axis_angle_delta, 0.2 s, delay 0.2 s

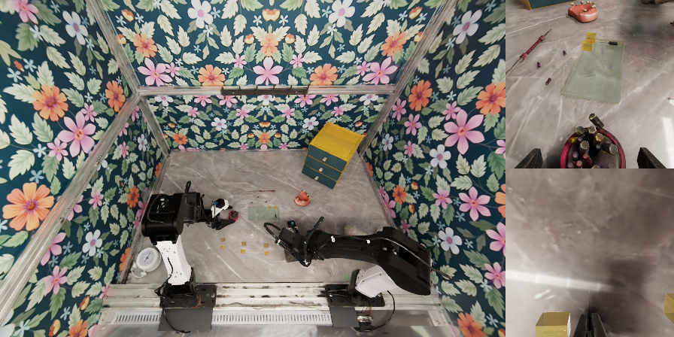R 154 -102 16, 25 3 -97, 15 -99 1, 3. L 318 168 33, 20 -92 -35, -98 -21 0, 69. Camera -113 62 906, 63 0 -78, 0 -100 -1

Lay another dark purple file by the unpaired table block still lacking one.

right position: 0.0 0.1 0.0; rotation: 0.14 0.76 0.63 0.6; gripper: 0.0
left position: -0.1 0.0 -0.5; rotation: 0.73 0.69 -0.02 0.5; gripper: 7.0
